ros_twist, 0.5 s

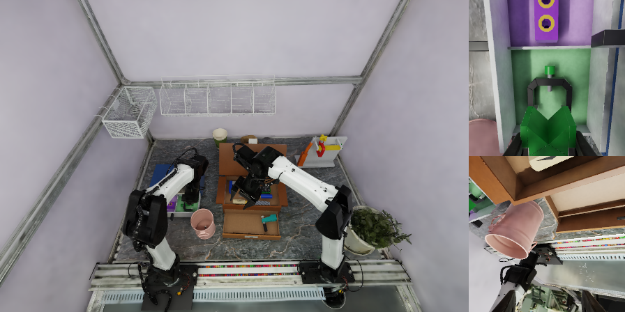R 213 38 200, -27 44 -85, -50 -82 -27, 55. L 287 256 90, -1 25 -97, 100 -2 -1, 40. Camera -115 52 888, 63 0 -77, -1 -100 -1

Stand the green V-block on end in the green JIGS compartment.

right_twist: {linear: {x: 0.000, y: 0.000, z: 0.000}, angular: {x: 0.00, y: 0.00, z: 0.00}}
right_gripper: {position: 0.054}
left_twist: {linear: {x: -0.005, y: 0.003, z: -0.032}, angular: {x: 0.01, y: 0.00, z: 0.02}}
left_gripper: {position: 0.000}
